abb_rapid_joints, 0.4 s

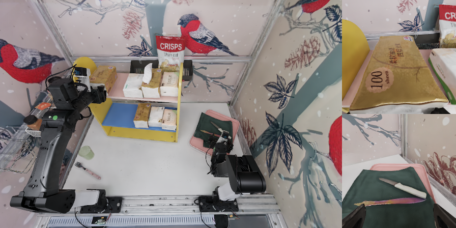R joints -1 88 10 65 23 7, 343 -375 114, 89 -40 -21, -42 -91 -4, 94. L joints -3 78 100 -37 5 1, 402 275 474, 96 -12 -26, -12 -99 0, 68. Camera -112 -53 899, 64 -1 -77, -1 -100 0
T_ROB_R: MoveAbsJ [-1.3,88.0,10.2,65.4,22.5,7.2], vmax, fine, tool0;
T_ROB_R: g_MoveTo 93.6;
T_ROB_L: MoveAbsJ [-2.6,77.5,100.2,-36.9,4.7,1.2], vmax, fine, tool0;
T_ROB_L: g_MoveTo 68.0;

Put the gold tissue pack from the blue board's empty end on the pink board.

T_ROB_L: MoveAbsJ [-3.3,80.5,93.8,-25.9,3.7,0.6], vmax, fine, tool0;
T_ROB_L: g_MoveTo 44.8;
